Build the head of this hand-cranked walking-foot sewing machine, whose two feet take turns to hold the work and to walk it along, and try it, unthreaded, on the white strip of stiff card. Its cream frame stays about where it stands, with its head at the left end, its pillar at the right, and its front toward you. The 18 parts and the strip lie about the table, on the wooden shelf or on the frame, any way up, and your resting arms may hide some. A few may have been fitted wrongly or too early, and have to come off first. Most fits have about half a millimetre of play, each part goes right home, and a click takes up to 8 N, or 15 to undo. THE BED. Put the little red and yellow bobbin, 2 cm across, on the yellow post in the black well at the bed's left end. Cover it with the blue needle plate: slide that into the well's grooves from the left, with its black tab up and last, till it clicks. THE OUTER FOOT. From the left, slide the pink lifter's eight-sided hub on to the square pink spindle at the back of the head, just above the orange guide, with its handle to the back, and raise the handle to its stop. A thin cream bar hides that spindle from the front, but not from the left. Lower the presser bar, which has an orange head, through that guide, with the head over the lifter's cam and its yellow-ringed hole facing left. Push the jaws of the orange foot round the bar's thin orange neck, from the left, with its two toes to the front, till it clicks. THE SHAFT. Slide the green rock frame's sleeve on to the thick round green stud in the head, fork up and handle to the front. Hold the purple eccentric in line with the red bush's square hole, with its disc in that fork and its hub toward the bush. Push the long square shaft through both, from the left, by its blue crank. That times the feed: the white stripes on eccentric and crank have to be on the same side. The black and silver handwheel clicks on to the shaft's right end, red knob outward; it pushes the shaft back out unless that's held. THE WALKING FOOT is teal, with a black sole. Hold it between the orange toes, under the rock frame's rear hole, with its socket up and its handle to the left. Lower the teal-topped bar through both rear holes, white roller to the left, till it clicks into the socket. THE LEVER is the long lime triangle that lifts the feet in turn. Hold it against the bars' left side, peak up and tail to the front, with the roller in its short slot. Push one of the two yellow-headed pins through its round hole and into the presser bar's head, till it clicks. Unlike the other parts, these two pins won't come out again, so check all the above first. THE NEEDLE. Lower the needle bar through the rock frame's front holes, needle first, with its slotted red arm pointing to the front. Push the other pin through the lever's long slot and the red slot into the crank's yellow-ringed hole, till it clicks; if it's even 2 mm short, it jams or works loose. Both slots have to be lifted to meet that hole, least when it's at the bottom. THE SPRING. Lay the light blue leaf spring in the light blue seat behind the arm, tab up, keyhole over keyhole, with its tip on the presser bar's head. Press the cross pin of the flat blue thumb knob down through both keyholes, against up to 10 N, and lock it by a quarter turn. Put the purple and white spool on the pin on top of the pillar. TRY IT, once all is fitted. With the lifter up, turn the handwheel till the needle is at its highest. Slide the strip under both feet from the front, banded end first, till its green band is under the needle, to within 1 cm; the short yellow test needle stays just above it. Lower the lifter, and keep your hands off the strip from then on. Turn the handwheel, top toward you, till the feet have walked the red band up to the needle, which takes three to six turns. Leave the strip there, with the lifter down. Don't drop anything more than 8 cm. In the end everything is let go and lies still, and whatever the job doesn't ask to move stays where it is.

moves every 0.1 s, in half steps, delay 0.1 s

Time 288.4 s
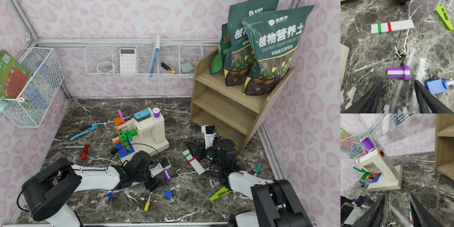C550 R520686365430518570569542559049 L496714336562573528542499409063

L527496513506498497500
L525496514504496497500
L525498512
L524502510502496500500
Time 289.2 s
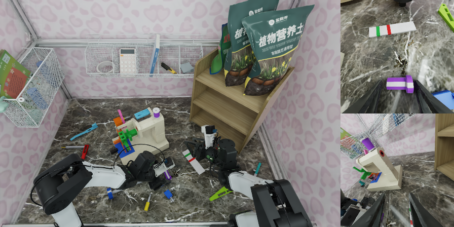C550 R520686365430518570569542559049 L499716338563572529542500409063

L506502501
L506502501
L504502499
hold
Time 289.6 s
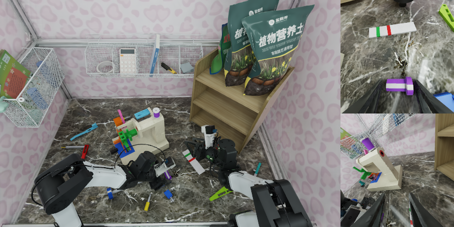C550 R520686365430518570569542559049 L500716338563572529542500409063

hold
hold
hold
hold
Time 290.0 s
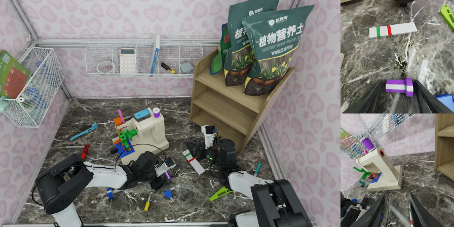C550 R520686365430518570569542559049 L501716338562572530543500410063

L498502498498502502460
L498502498498502502460
L500502498498502500460
L500502498500502500460
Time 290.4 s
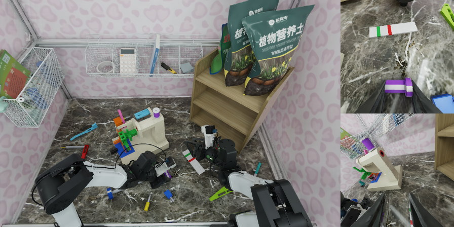C550 R520686365430518570569542559049 L500716338562573530544500410043

L500502498500502500460
L500502498500502500460
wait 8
R486494490513490492491 L492498491497500505490
R470486481524482485491 L485496486493500507490
R456482473533476480495 L474470482490500512490
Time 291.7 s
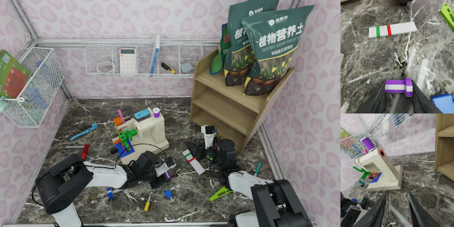C550 R519686365430518569569540560043 L501716338562573529543500410043

R451478468539474479500 L463444476486502515490
R458482469537476481500 L448430469488502514490
R464486472535478481500 L441420468494502509490
R471490473532480484500 L431428466494502509490
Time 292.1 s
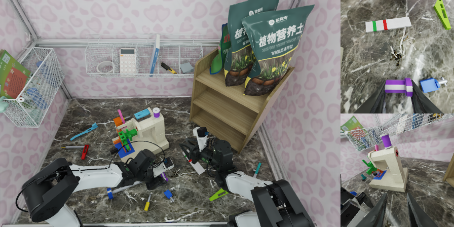C550 R513683362424514564565525572040 L497712334557578523541497409043

R479496475522484488500 L442454474496502509490
R479498473522484488500 L441462468494502509490
R476498470522484488500 L440460462493502507490
R471500465524480485500 L433446455493502505490
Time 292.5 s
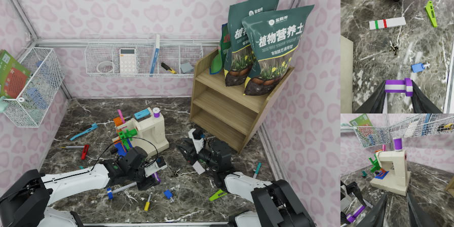C550 R509680359420510559560510579040 L488703329555581520540495408043

R478504471518484489500 L447454465
R480506471518484489500 L448456461494502503490
R478504469520484488500 L447458455492502503490
R473504464524482487500 L442442450492502503490
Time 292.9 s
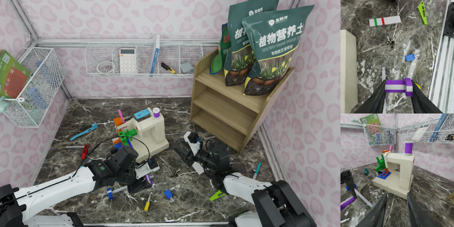C550 R505678357417508555555500583040 L482696324555582517539494408043

R480506469519486490500 L457450463
R482506469521486490500 L461444464496500501490
R482508467520484488500 L461436466494498501490
R479506461524482487500 L456420461
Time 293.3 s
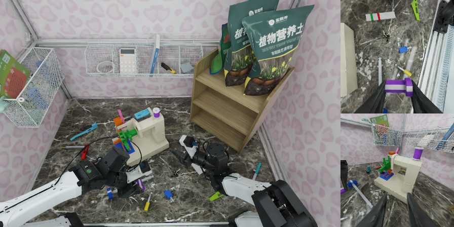C550 R501676354414506550549488586040 L474689316553584512537490408043

R484508468519486490500 L464430472498498498490
R484508466519486490500 L470432467496500499490
R483510464521484490500 L473432462494502501490
R478510459524482489500 L476416456496506501490
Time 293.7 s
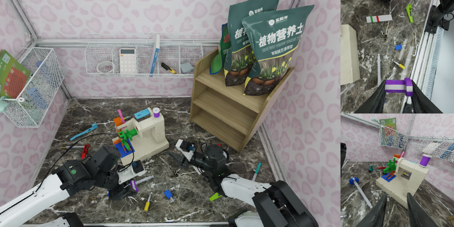C550 R498675351411504546544478587040 L471680312554584511537488408043

R486512466519486490500 L481430465
R483510462521486490500 L492436457499510496490
R480508459524484489500 L500440447499516494490
R480508459524484489500 L505440450501516492490
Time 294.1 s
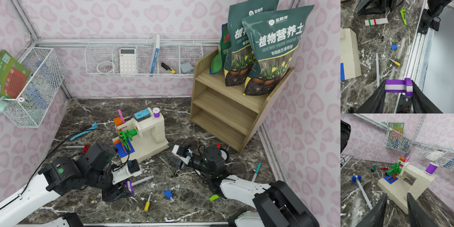C550 R495673347408502540537467587040 L469670308554584508534487407043

R480508455528482489500 L512436453502518487490
R477506451535480490500 L514440453504518487490
R473504442539478489500 L510452466504512489490
R475504440543478490500 L503464481504506491490
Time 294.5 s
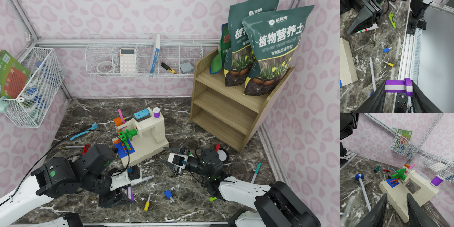C550 R490670341405500531527451582040 L472662298557582500520486403043

R476504437543478490500 L497478494503498493490
R477502439545478492500 L496480499503496493490
R478502437546478494500 L496480499503496493490
R480502437546480494500 L496480501503496493490
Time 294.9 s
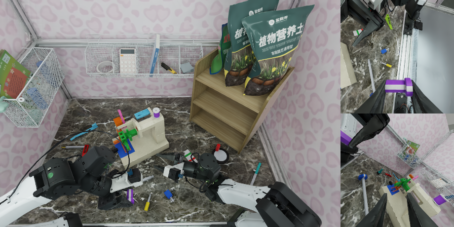C550 R485668334402497522518435574040 L472661297558582499518486403043

R482504436546480496500 L498482498503498495490
R484502438546480496500 L498486500
R486504437546482498500 L500494502
R486504437546482498500
